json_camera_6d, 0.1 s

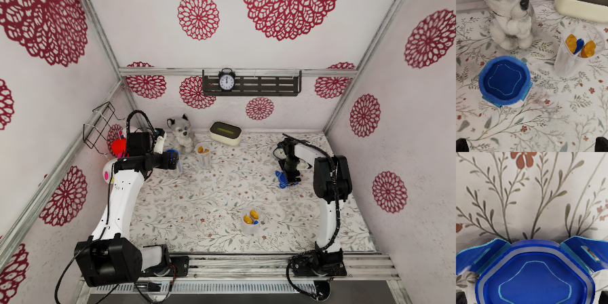R 315 130 1004, 8 62 78, 18 76 -63, 92. L -259 21 787, 11 -8 99, 99 12 -10, 93. Camera 879, 0 -64 -77
{"right": {"position": [0.315, 0.130, 1.004], "rotation": [0.979, -0.195, 0.052, 0.184, 0.757, -0.627], "gripper": 0.092}, "left": {"position": [-0.259, 0.021, 0.787], "rotation": [0.114, -0.989, -0.096, 0.987, 0.124, -0.103], "gripper": 0.093}}

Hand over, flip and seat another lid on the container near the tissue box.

{"right": {"position": [0.314, 0.133, 1.008], "rotation": [0.979, -0.196, 0.050, 0.184, 0.760, -0.624], "gripper": 0.093}, "left": {"position": [-0.259, 0.021, 0.787], "rotation": [0.114, -0.989, -0.095, 0.987, 0.123, -0.103], "gripper": 0.093}}
